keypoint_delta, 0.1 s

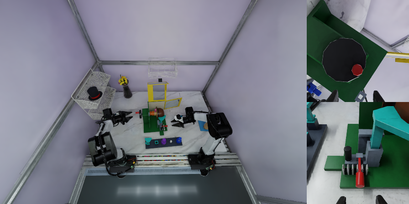R 181 818 405, -91 40 -7, -9 -3 100, 29. L -184 724 438, 79 31 53, -6 -82 57, 37. Camera 892, 1 78 62, 100 -1 0

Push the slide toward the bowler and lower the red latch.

R482538502495485492494488501 L500500500500497502501504497
